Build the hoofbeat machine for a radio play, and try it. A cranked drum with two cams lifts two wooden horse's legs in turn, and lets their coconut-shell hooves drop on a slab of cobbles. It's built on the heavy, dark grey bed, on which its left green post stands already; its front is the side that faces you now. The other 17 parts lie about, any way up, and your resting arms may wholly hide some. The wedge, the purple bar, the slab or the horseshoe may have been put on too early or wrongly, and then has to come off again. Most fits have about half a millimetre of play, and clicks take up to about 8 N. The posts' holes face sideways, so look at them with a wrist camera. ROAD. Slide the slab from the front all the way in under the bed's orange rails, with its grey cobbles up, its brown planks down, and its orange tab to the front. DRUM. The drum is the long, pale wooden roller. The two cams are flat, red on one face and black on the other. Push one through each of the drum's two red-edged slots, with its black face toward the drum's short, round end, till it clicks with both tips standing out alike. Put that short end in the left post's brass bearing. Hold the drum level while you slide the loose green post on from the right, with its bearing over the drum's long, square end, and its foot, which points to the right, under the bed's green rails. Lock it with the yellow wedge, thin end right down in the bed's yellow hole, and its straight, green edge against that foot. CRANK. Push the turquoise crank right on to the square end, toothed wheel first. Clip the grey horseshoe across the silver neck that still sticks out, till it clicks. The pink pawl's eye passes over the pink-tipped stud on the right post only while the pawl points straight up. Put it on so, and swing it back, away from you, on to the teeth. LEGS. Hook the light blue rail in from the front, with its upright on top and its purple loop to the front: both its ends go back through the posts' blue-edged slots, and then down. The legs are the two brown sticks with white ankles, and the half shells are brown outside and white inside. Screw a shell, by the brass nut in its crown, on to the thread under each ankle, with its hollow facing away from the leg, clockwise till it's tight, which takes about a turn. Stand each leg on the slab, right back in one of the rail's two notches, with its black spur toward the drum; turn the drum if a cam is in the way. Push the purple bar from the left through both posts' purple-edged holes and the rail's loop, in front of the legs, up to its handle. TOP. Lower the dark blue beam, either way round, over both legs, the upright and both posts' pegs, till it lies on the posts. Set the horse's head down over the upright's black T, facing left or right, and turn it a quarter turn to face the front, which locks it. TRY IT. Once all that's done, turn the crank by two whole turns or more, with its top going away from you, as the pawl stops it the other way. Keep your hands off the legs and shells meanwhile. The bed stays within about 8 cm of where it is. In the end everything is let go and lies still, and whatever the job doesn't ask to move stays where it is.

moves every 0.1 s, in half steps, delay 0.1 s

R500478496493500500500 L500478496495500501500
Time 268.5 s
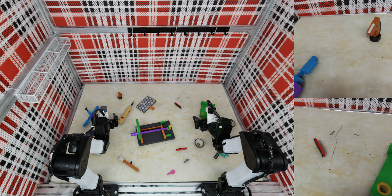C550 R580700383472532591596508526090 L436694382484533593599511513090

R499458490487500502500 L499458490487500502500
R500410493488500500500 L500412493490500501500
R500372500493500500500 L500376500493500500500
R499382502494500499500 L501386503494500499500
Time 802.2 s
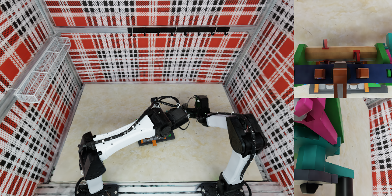C550 R531695387414538534489421560015 L507661352489576564598499519036

R506546474
R508542467
R507532460
R508526454
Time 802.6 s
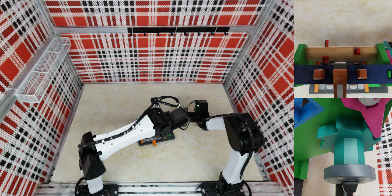C550 R532700384415538535489421560015 L507661352489576564598499519036

R509512452
R514500453
R514488453
R513478454
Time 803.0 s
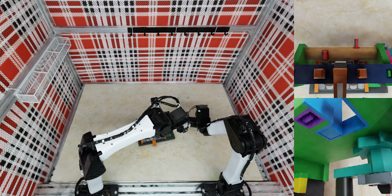C550 R533703377414538534489421560015 L507661352489576564598499519036

R513468461
R514460469
R511452477
R510448483506500501500
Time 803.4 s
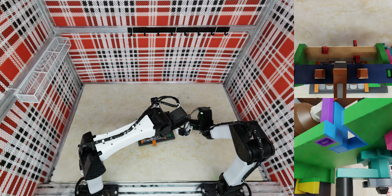C550 R534699371415540534488422562015 L507661352489576564598499519036

R506444494508500502500
R503440502510500503500
R503446511510500503500
R502452517508500502500
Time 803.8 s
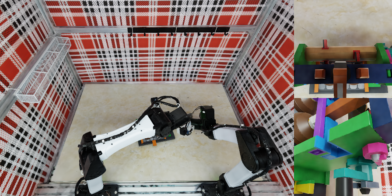C550 R534693370415540534488422562015 L507661352489576564598499519036

R503462515508500502500
R503468515510500503500
R503470515512502503500
R503470515512502503500
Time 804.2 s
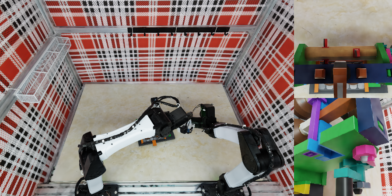C550 R534692370414540533488424563015 L507661352489576564598499519036

R503472515512502503500
R503470515512502503500
R504474514512502503500
R503480511511502502500
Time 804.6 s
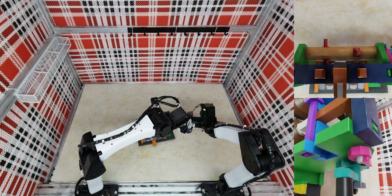C550 R534690371414539534489422562015 L507661352489576564598499519036

R501492505
hold
R501504498
R502506497
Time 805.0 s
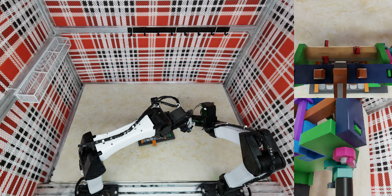C550 R534688372414537535490419558015 L507661352489576564598499519036

R502506497
R502506497
R502506497
R502506497
R502506497
R502506497
R502506497
R502504497
R502504497
R502504497
R502504497
R501506498
R501504498
R501504498
R499504497497498501516
R499504497497498501516
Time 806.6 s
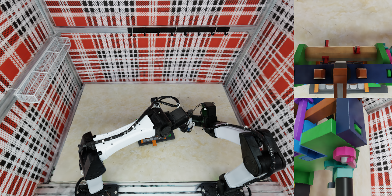C550 R534688372414537536490419558018 L507661352489576564598499519036

R499504497498498499510
R497502498
hold
hold
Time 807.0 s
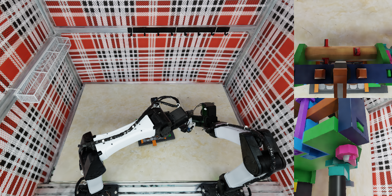C550 R535688372414538535489420559031 L507661352489576564598499519036

R517492487
R538486474499496502500
R553474473
R554470471501496503500
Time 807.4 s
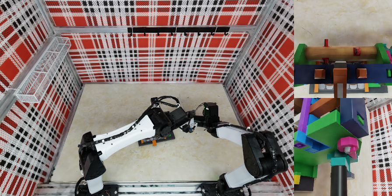C550 R541686371415538538490420559031 L507661352489576564598499519036

R530482473499494502500
R508492479498492503500
R496496484498492503500
R494496490498494503500
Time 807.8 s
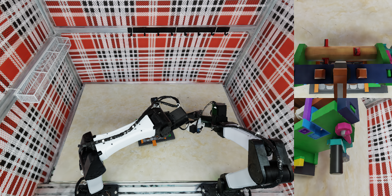C550 R545685369416538538490420559031 L507661352489576564598499519036

R493496491498494503500
R493496491
R496494495
R497496498
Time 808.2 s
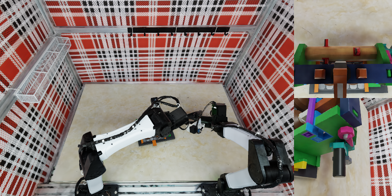C550 R545685368415538536490420559031 L507661352489576564598499519036

R498496499
R499496502
hold
hold
